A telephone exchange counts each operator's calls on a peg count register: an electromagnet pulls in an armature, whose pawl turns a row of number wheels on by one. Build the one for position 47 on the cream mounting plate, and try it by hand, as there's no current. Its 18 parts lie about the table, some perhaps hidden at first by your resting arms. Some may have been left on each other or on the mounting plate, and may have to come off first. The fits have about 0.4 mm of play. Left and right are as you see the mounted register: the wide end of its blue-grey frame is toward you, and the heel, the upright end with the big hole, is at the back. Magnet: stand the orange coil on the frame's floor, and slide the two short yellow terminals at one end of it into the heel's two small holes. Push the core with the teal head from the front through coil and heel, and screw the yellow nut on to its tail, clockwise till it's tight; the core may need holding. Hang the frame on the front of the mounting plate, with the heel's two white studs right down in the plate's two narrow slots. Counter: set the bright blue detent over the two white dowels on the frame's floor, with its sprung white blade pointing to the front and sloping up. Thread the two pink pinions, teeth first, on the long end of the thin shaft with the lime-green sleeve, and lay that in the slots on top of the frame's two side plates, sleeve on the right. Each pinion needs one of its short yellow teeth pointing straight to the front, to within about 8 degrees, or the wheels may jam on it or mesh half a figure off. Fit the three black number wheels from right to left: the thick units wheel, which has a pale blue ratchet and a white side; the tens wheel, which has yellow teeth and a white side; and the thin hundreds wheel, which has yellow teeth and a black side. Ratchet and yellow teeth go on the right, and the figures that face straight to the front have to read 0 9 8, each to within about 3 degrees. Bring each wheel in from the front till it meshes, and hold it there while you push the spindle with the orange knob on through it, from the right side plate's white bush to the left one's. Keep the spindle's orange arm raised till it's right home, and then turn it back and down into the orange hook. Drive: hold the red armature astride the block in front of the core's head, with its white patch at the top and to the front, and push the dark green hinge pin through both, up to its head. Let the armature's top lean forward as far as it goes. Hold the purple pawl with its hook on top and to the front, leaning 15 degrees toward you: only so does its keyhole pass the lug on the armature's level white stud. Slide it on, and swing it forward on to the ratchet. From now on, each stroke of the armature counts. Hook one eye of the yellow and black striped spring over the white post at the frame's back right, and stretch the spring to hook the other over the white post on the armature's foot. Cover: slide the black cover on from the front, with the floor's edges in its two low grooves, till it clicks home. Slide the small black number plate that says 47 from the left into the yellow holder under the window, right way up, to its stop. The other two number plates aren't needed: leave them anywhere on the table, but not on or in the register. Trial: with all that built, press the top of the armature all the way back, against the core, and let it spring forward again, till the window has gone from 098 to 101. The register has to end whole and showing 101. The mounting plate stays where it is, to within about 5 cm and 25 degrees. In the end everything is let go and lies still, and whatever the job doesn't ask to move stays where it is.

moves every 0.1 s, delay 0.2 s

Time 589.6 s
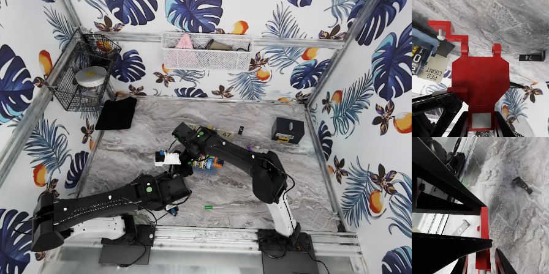C555 R470697337441574466475523594030 L462692338486569571411522461028

R502506499
R502506499
R502506499
R501503500
hold
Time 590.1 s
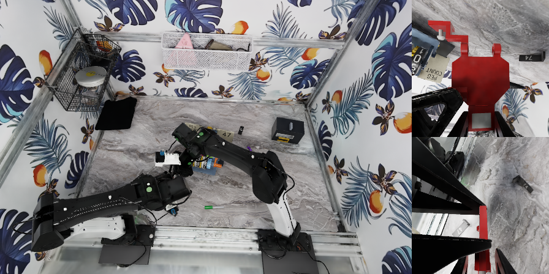C555 R470698337442574466476524594030 L462692338486569571411522461028

hold
R500499500500500500475
R500499500500500500475
R500499500500500500489
R500499500500500500491
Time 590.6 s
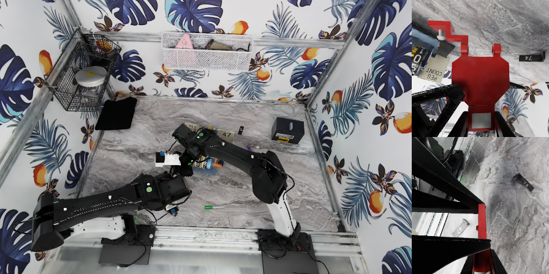C555 R470699337442574466477525594015 L462692338486569571411522461028

R500499500500500500491
R500499500500500500491
hold
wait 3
L499500499500499501514
L498501499500499501514
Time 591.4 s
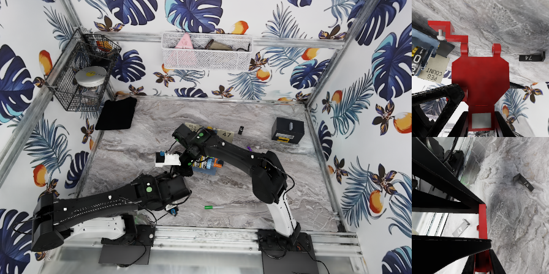C555 R470699337442574466477525594015 L462692338486569571411522461028

R501500499500500499490 L497498497500498501510
R503500497499499499490 L496496494
R507493506 L497493490
R512487516499500499490 L498489488
R513475523501502501490 L499490492500498499500
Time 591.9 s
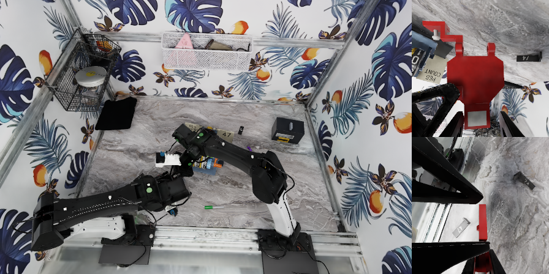C555 R471699336443575466477526594015 L462693336486570570410521461040

R516467528502504503490 L499494495500498499500
R516469523502504503490 L500497498500498499500
R515467519503505504490 L505501497496495494489
R516462519505506506490 L510505496493492490489
R516457520506507508490 L513507495491491489494
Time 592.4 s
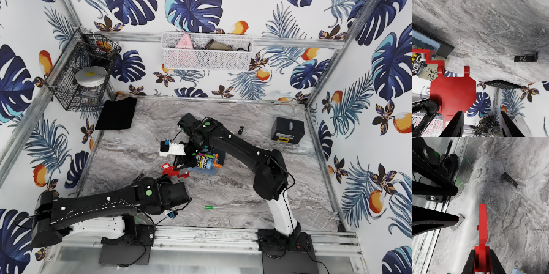C555 R475691345441575470483524595015 L462691334487570570411523460035

R520453526509509511490 L514508495491490488500
R525454533511511513490 L515508496490489487500
R524462532511511512490 L515507497491490487500
R525473533510512512490 L517507497491490486500
R526480534510513512490 L518508496490490485500
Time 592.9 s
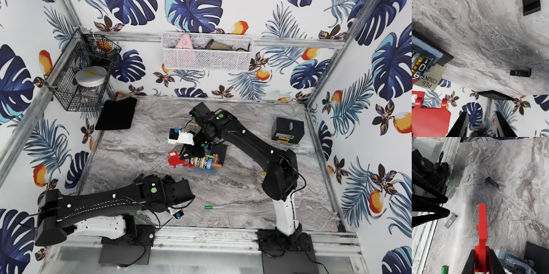C555 R483680354433572483492516598015 L466695332488579560418526449029

R523484530509511510490 L517507496491490487500
R524481533511512511490 L518507496491490486500
R525480535513512513490 L519507496491490486500
R524482530512511512490 L517505497491490487500
R525485532512511511490 L519506497491490486500
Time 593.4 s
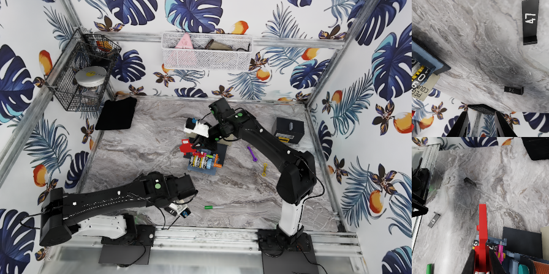C555 R494680364426568498507509599015 L469699329492587549427529438029

R525488532512511511490 L520506497490489485500
R522491526510509510490 L519506498491490487500
R521497522509508509490 L520507497490489486500
R518500519508507508490 L523508497489489484500
R512502513507504507490 L525508496488487482500
